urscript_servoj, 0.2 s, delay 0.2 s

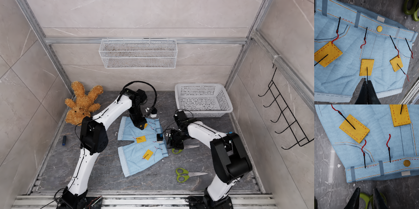R joints 21 97 58 -40 -25 -72, 277 -122 60, 1 46 -89, 100 7 4, 23. L joints -30 137 129 -84 17 33, 370 32 98, -17 -22 -96, -87 -43 25, 0. Camera -120 -49 883, 65 -1 -76, -1 -100 1
servoj([0.3703, 1.6919, 1.0099, -0.7015, -0.4417, -1.2489]) # right
rq_move(192) # right
servoj([-0.5185, 2.3839, 2.2540, -1.4733, 0.2963, 0.5713]) # left
rq_move(255) # left

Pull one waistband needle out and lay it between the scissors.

servoj([0.3850, 1.6765, 0.9898, -0.6558, -0.4653, -1.2274]) # right
rq_move(194) # right
servoj([-0.5155, 2.3776, 2.2513, -1.4704, 0.2939, 0.5696]) # left
